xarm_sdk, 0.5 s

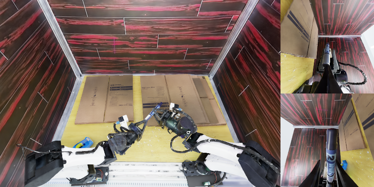R 253 -61 217, 70 72 -1, 0 -1 -100, 34. L 197 -4 213, 71 -71 -1, 1 -1 100, 0. Camera -120 35 874, 61 -3 -79, -6 -100 -1
right.set_servo_cartesian([253.2, -61.3, 217.1, -90.4, -0.5, -44.3])
right.set_gripper_position(312)
left.set_servo_cartesian([196.9, -3.8, 213.1, 90.8, -0.3, 45.1])
left.set_gripper_position(0)

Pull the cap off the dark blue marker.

right.set_servo_cartesian([210.8, -51.9, 215.7, -92.1, 0.4, -30.5])
right.set_gripper_position(331)
left.set_servo_cartesian([162.7, 1.3, 213.1, 92.7, -0.3, 29.9])
